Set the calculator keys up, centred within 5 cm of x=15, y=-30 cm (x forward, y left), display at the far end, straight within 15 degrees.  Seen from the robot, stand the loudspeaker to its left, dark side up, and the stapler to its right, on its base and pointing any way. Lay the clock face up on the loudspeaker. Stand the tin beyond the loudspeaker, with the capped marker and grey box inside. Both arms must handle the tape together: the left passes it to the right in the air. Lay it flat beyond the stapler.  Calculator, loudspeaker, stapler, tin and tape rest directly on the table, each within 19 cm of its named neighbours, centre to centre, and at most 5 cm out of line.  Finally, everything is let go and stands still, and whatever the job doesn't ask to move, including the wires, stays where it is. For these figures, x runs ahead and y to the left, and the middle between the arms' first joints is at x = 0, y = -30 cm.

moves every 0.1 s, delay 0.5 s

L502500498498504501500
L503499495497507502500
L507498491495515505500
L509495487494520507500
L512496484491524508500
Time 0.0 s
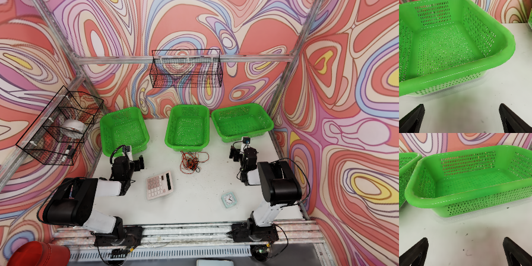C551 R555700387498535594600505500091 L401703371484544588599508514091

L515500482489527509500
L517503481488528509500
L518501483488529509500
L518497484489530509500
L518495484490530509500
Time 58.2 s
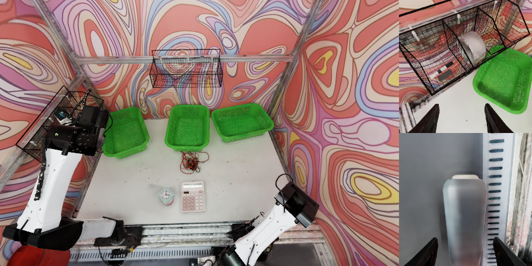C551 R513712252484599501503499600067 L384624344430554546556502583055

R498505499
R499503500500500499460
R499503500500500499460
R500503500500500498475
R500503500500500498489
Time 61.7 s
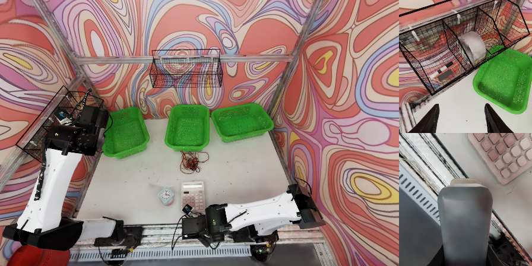C551 R503695283490599510566499575034 L384624344430554546556502583055

R521498528502519502490
R518499525502516502490
R520499527502517502490
R520499528502518503490
R516499525502516503490
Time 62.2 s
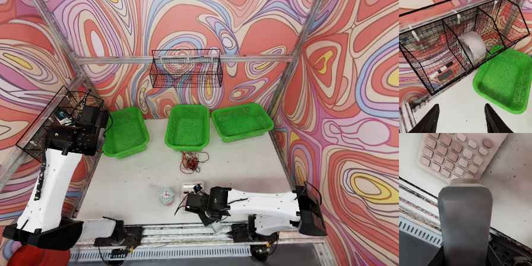C551 R508696296494599512584499554034 L384624344430554546556502583055

R518499526502516503490
R518499528502516503490
R516499525502514502490
R514507524503512502490
R511513521503509502490
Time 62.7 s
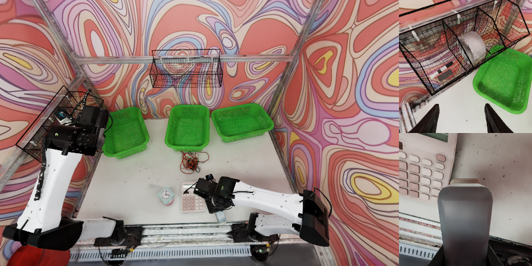C551 R517698307498599513595498530034 L384624344430554546556502583055

R509515519502507502490
R503515515503504502490
R497515511503500503490
R495515509503499503490
R495512509503499503490
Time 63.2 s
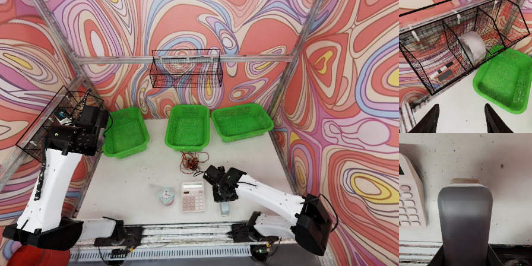C551 R526702316501599514600498506034 L384624344430554546556502583055

R494509508503499503490
R494506508503499503490
R494504507502499503490
R495504506502499502490
R495505505
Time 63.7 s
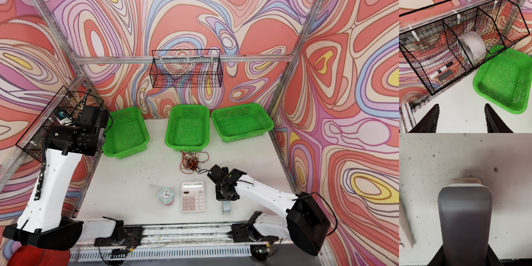C551 R528709318503599513600497502034 L384624344430554546556502583055

R496506504
R496504504
R496501504
R497501502
R498501501
